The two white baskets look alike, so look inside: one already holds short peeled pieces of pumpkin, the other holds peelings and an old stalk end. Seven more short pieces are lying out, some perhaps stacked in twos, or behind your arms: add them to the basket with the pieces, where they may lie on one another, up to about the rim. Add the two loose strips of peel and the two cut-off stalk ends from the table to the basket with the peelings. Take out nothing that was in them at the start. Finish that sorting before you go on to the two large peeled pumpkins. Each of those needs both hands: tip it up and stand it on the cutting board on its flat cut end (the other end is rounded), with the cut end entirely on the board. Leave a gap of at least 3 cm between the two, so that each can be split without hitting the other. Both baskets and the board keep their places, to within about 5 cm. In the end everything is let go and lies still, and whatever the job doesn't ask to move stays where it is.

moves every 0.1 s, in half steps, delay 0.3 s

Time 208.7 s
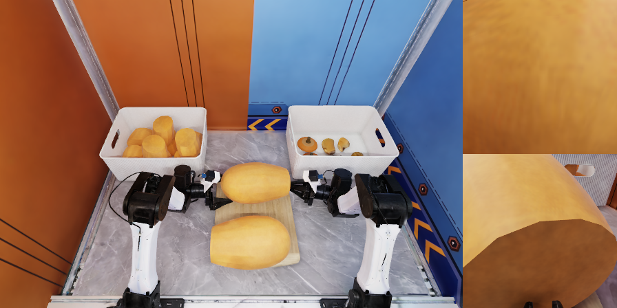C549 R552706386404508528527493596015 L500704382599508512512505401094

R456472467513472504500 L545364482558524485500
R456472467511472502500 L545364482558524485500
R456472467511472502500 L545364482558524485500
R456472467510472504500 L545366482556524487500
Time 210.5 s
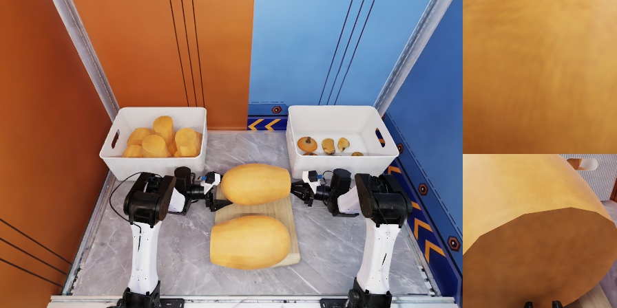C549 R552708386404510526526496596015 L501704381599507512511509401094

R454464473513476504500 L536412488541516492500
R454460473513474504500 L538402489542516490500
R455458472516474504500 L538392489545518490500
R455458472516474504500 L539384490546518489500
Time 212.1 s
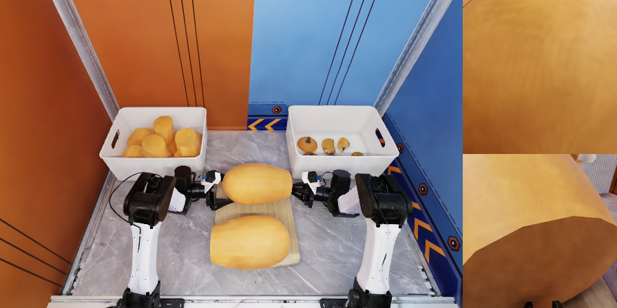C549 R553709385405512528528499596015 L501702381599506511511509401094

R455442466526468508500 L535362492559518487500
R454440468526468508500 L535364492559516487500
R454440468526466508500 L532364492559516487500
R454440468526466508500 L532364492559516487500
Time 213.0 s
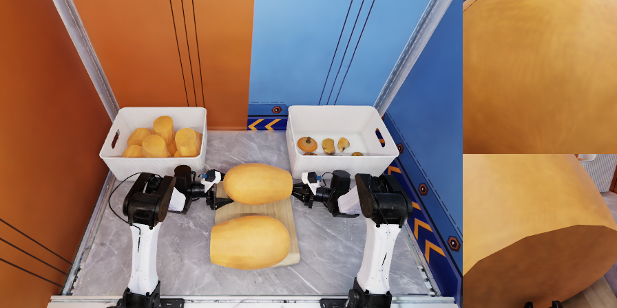C549 R553710385405512528528498596015 L502701381599506511510509401094

R454440468524466509500 L532364492560516488500
R454440468524466509500 L532364492560516488500
R454438468526466508500 L535362492562518487500
R454438468526466508500 L536362490562518487500
R454438468526466508500 L535362492562518487500
R454438468524466509500 L535362492562518487500
R454438468524466509500 L535362492562518487500
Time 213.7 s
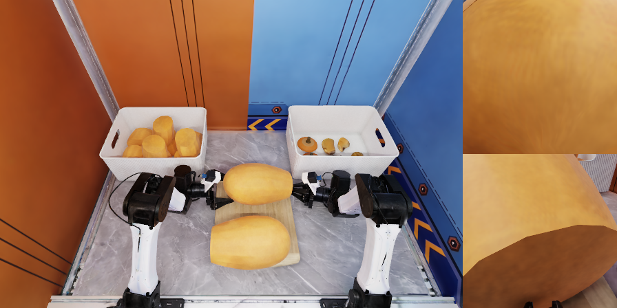C549 R553710385405512528528498596015 L502701381599506511510509401094

R454438468524466509500 L535362492562518487500
R454438468524466509500 L535362492562518487500
R454438468524466509500 L535362492562518487500
R452438466524466509500 L535362492562518487500
R454438468524466509500 L535362492562518487500
R454438468524466509500 L536362490562518487500
R452438466524466509500 L535362492562518487500
R452438466524466509500 L535362492562518487500
R454438468524466509500 L535362492562518487500
R500500500500500500500 L500500500500500500500
hold
R499498499 L501496499
R497498497 L501496499
R496496496 L507484498508504497500
R494496495501496501500 L513474495513508495500
R493496493 L518462495518512492500
R490494493501494501500 L525450494525514491500
R487494491501492501500 L529438492529518489500
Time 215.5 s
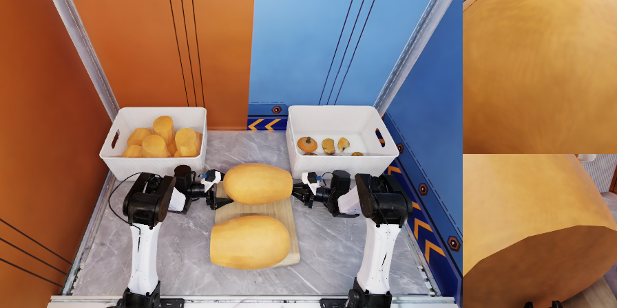C549 R553710385405512528528498596015 L502701381599506511510509401094

R487492491501492501500 L534430490534520488500
R487492491501492501500 L534428490535520489500
R485492489500490503500 L538422489539522487500
R484492488502490504500 L539416487541522489500
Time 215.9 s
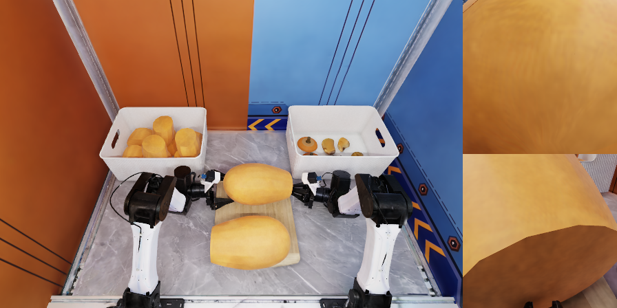C549 R553710385405512528528498596015 L502701381599504510510509401094

R484490488502490504500 L542412484542522487500
R481490488503490503500 L543408483545522487500
R480490487503488503500 L545406482548524487500
R480490487503488503500 L545408482549524489500
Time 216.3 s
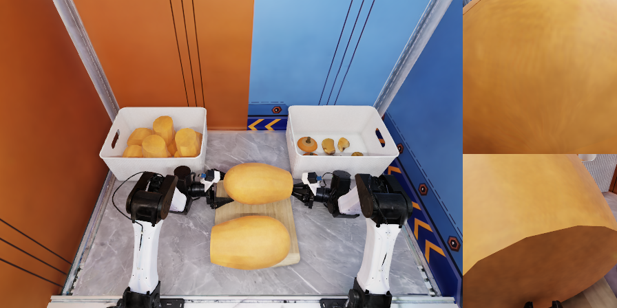C549 R553710385405512528528498596015 L502700381600502508508510401094

R480488487503488503500 L545408479549522489500
R480488487503488503500 L543414477549520489500
R477488487503488503500 L542418476548520490500
R477488487503488503500 L540422477546518491500
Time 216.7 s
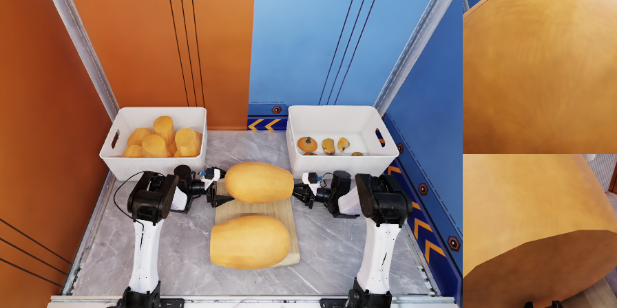C549 R553710385405512528528498596015 L502698382600500506506510401094

R477488487503488503500 L540426477544518492500
R477488487503488503500 L539426479544518492500
R477488487503488503500 L540426477544518492500
R477488487503488503500 L539426479544518492500
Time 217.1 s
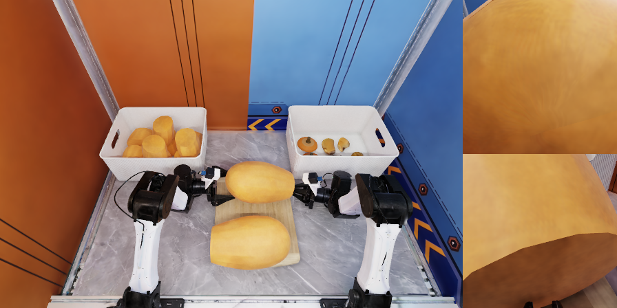C549 R553710385405512528528498596015 L503697382600499505506512401094

R477488487503488503500 L537428478544518492500
R476488488503488503500 L537430478542516493500
R476488488504488501500 L537430478541516492500
R476486488504488501500 L537432478541516492500
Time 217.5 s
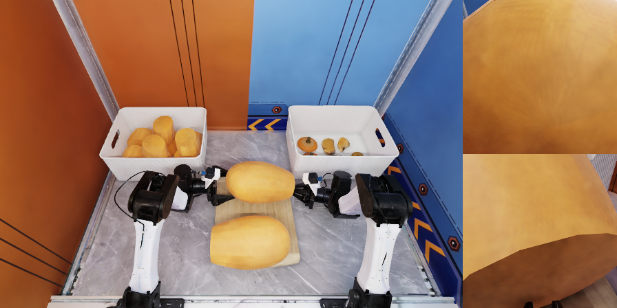C549 R553710385405512528528498596015 L503697382600499505505513401094

R476486488503488503500 L537430478541516492500
R476486488503488503500 L536432479539516493500
R476486488503488503500 L536434479539516493500
R476486488504488501500 L536434479539516493500
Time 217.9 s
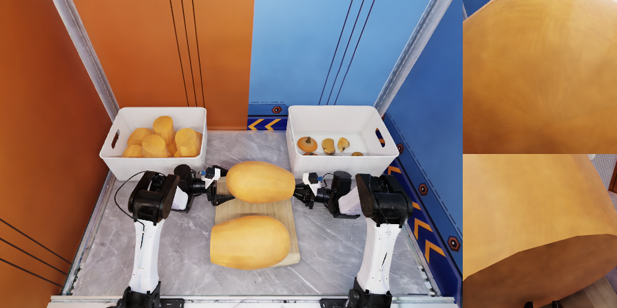C549 R553711385405512528528499596015 L503696382600499505505514401094

R471482484506484503500 L535432480539514493500
R465476478507478504500 L535430483539514493500
R461470474509474505500 L533426485541512494500
R457464470509472505500 L533422485541510494500
R452458469510468507500 L532418486541510494500
R449452466512466508500 L531414488538508495500
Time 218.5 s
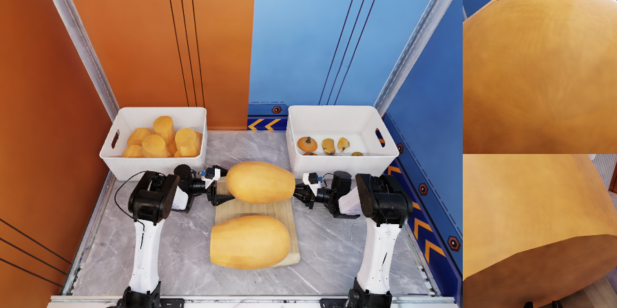C549 R553711385405512528528498596015 L503696382600498504505515401094

R442450465512464508500 L526410486538506495500
R435446464514462508500 L521406484537506496500
R427444464514462508500 L514402483538504495500
R420442463516460507500 L506400481538504495500
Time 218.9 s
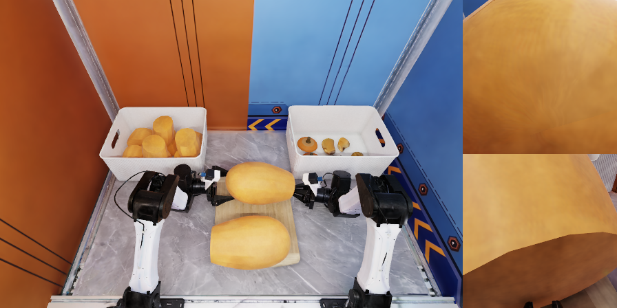C549 R553711385404512526526498596015 L503697381600499504504518402094

R414440463516460507500 L502398483539504496500
R414436463519458506500 L501398484541504494500
R413434465519460506500 L499398483542504496500
R500500500500500500500 L500500500500500500500
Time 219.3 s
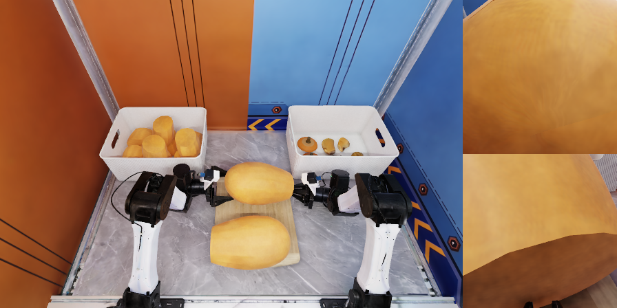C549 R552711384404513524524499597015 L502696381600500505505518402094

R500500500500500500500 L500500500500500500500
L504498501
L507482498510502498500
L511466497517506497500
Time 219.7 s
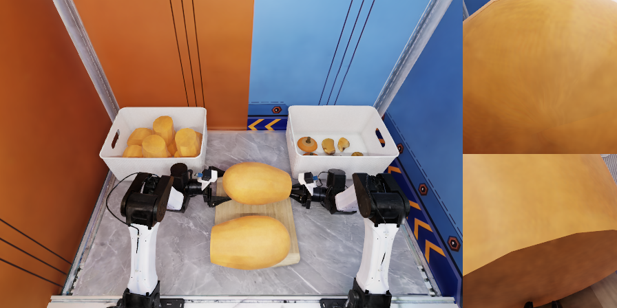C549 R550711384403513522522500598014 L500697380600502507507516402094

L511462494520506497500
L510462495521506495500
L508464494521506495500
L508466494521506495500
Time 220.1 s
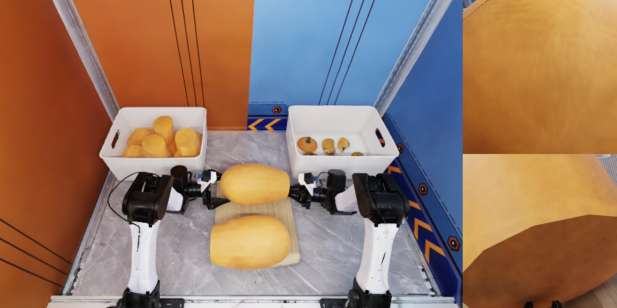C549 R550711384403513522522499598014 L499701380600503509508510401094

L505466494521506498500
L505468494521506498500
L504470493520506497500
L503472494517506497500
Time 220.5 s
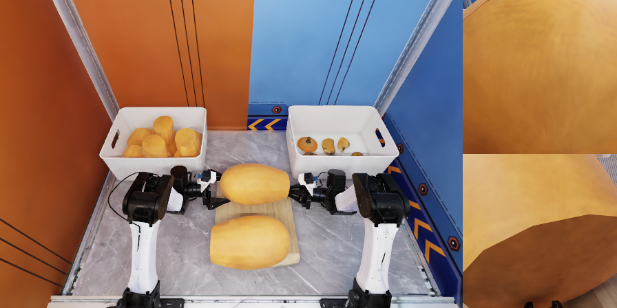C549 R550711384403513522522500598014 L499701380600503508508510401094

L503472494517506497500
R507496501 L503472494517506497500
R516496504499502501500 L503472494517506497500
R519486509500502506500 L503472494517506497500
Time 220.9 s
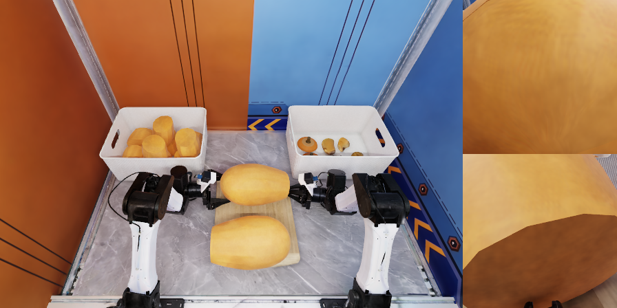C549 R550711384403513522522500598014 L499701380600503508508511401094

R520476513500502508500 L503472494517506497500
R519470518502504513500 L503472494517504497500
R516470524502506516500 L503472494517504497500
R509478520500504511500 L503472494517504497500
R503482514502504507500 L504470498517504497500
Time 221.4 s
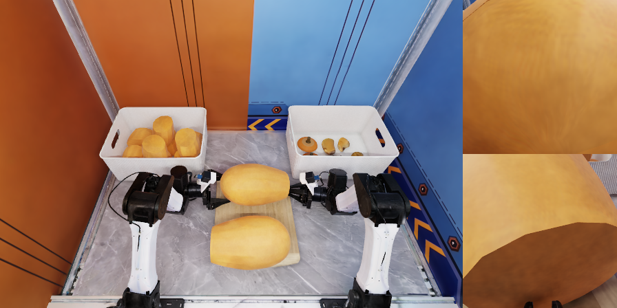C549 R550709384403511521521501598015 L499701380600503508508511401094

R499482513504504504500 L507466498517506497500
R496488510504504501500 L511462500517504497500
R493492504504500501500 L516458501518504495500
R483490498507496501500 L520452502520504494500
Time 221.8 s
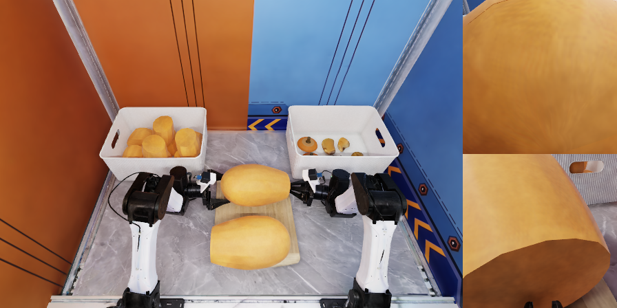C549 R551707385403505522522503597015 L499700379600502507507514401094

R480488495510492501500 L523446502522504494500
R476488491510490501500 L527444503524504495500
R473486491510490501500 L526450505521502495500
R473484491511490500500 L527450506520502494500
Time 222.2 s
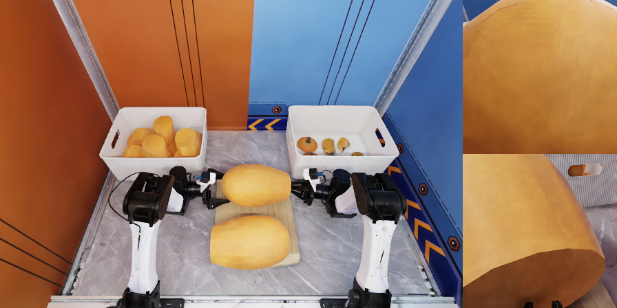C549 R551706386403505522522504597015 L499697379600500505505517402094

R471484490513488501500 L529448508520502494500
R471482490513488501500 L530448509520502494500
R470482488516488501500 L530452512515500495500
R469480490516488501500 L532456513513496495500
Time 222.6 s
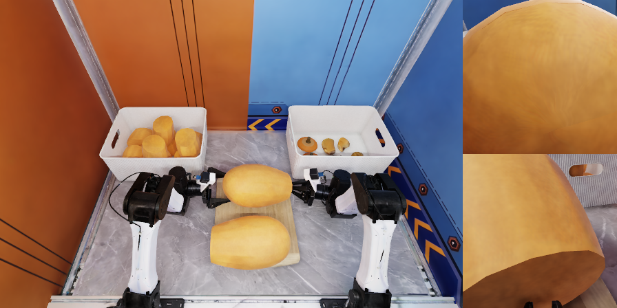C549 R551706385402504521521505598015 L500695378600498503503522403094

R469478490518488501500 L530462515507494496500
R469476490518488501500 L530464517504494496500
R469476490517488499500 L530466517504494496500
R470476491517488499500 L529468519501492496500
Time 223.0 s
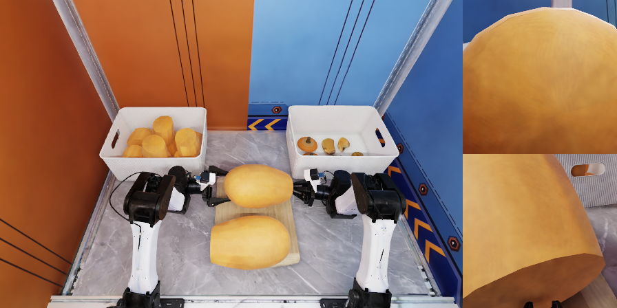C549 R551707385402504520520505598015 L500692377600497499500530404094

R469474493517488499500 L528470520498490496500
R469474493517488499500 L528474523496490496500
R469474493517490499500 L526474525493488496500
R469474493517490499500 L526476525491488497500
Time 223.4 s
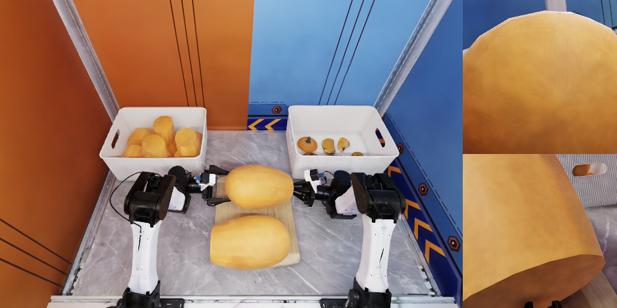C549 R551707384402504520520505598015 L501690376600497496498534406094

R469474495517490499500 L525478526490486496500
R469474495517490499500 L525478526490486496500
R467474494517490499500 L525478526490486496500
R469472495518490501500 L525478526489486498500
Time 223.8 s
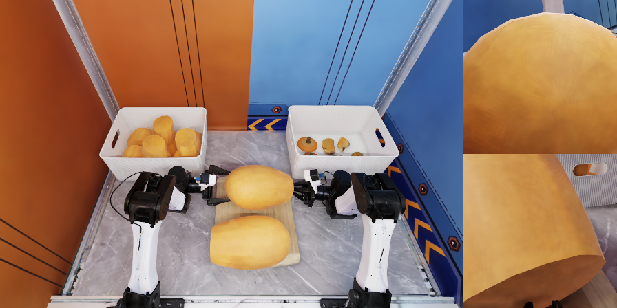C549 R551707384402504519519505598015 L501690375600496495497536407094

R467470494520490499500 L526476527487486496500
R469468493520488499500 L526474527486484498500
R466464493523488499500 L526472527483484498500
R466458490524488501500 L526468527482482499500
R464452488525486499500 L526466527479480499500
R463446487530486500500 L526466527479480499500
R461438486533484500500 L525468526479478499500
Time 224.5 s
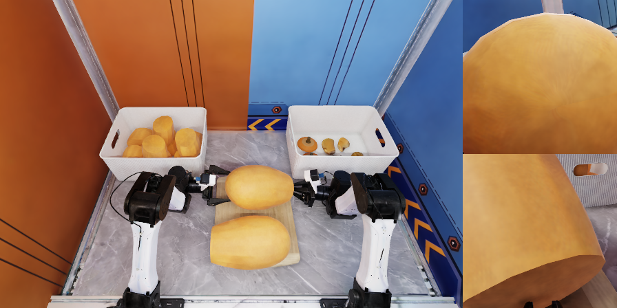C549 R551707384402504519519505598015 L501690375600497495496536407094

R458428483535482500500 L522474529477476501500
R458422480538480500500 L521478530475474501500
R457416479541480500500 L519480532475472501500
R457416479541480500500 L518484533477472501500
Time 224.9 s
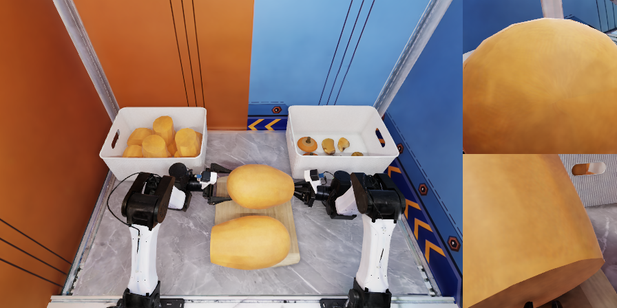C549 R552707384402504520520505598015 L502687375600497494495534406094

R457410479544478500500 L517486535477472501500
R457404476545478501500 L518486536477472501500
R457402476547476500500 L518486536477472501500
R455398475548476501500 L518486536479472502500
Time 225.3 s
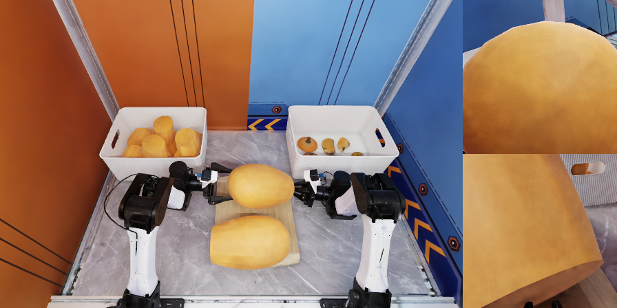C549 R551707384402504521521506598014 L502685374600497495496532405094

R455396475550476500500 L518488536480472501500
R455394475551474501500 L518490536482472502500
R457394476552474500500 L517492538483472501500
R457394476554474501500 L517492538483472501500
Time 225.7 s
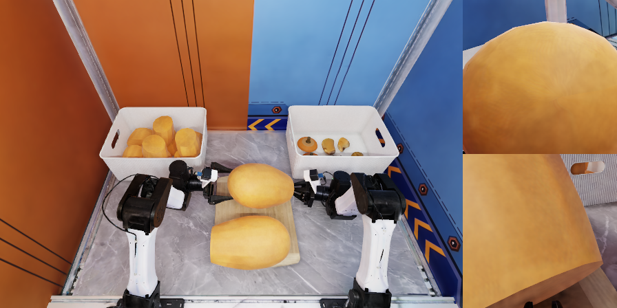C549 R551707384402504521521507597014 L502684374600498495496529404094

R457394476554474501500 L518492536486474500500
R457394476554474501500 L518492536486474500500
R457394476554474501500 L517492538484472502500
R457394476554474501500 L517492538486472500500
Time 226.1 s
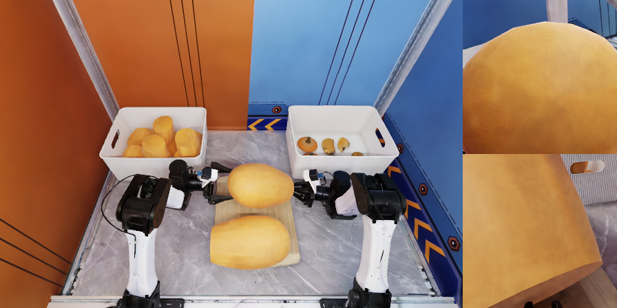C549 R551707384402505521522507597014 L502684374600498496496528404094

R457394476554474501500 L517492538484472502500
R457394476554474501500 L518492536486474500500
R457394476554474501500 L518492536486474500500
R457394476554474501500 L518492536486474500500
R454388476557474501500 L511496535483470501500
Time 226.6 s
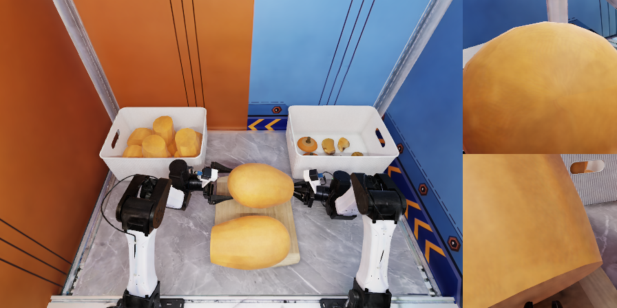C549 R551707384402505521522507597014 L502684374600498496497528404094

R450382478561476502500 L504498531482468502500
R446380479562476501500 L500500530480468503500
R443376479565476501500 L497500527477468504500
R443374479567476502500 L497500527477470504500
R444372481567476502500 L498504526475470504500
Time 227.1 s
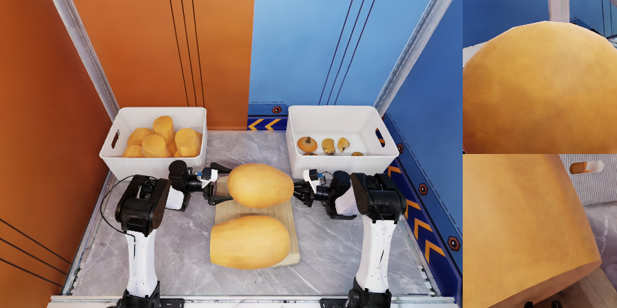C549 R551707384403505522522507597014 L502684374600498498498527404094

R440372482565474504500 L494504527475472504500
R434372485565472504500 L490504526472472504500
R439374484565472504500 L494502527475476504500
R434374485568472503500 L492502526473476502500
